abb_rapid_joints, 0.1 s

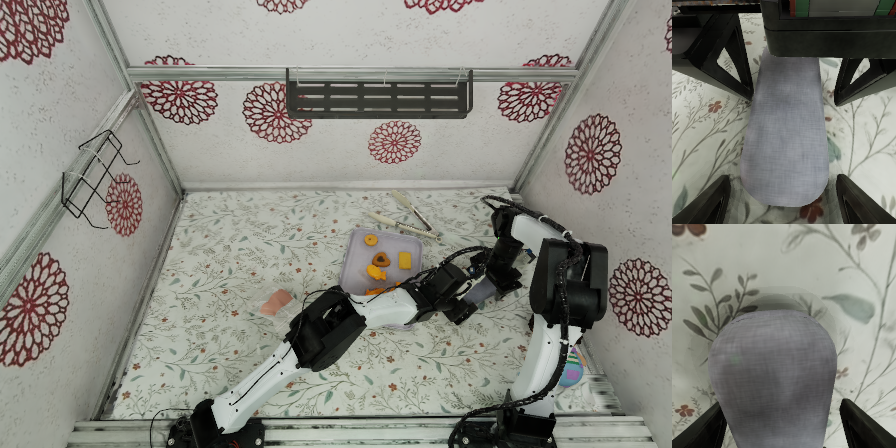R joints -9 121 88 -64 1 59, 366 -368 24, -8 -1 -100, -92 -38 8, 82. L joints -60 150 116 -2 1 1, 332 -288 21, 39 -71 -59, -88 -48 0, 77. Camera -139 59 877, 65 -1 -76, -1 -100 0
T_ROB_R: MoveAbsJ [-9.3,120.6,87.6,-63.5,0.8,58.7], vmax, fine, tool0;
T_ROB_R: g_MoveTo 82.2;
T_ROB_L: MoveAbsJ [-60.5,149.9,115.5,-2.1,0.5,0.8], vmax, fine, tool0;
T_ROB_L: g_MoveTo 77.0;

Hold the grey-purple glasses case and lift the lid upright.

T_ROB_R: g_MoveTo 82.0;
T_ROB_L: MoveAbsJ [-60.5,150.2,114.9,-1.9,0.3,0.5], vmax, fine, tool0;
T_ROB_L: g_MoveTo 76.0;
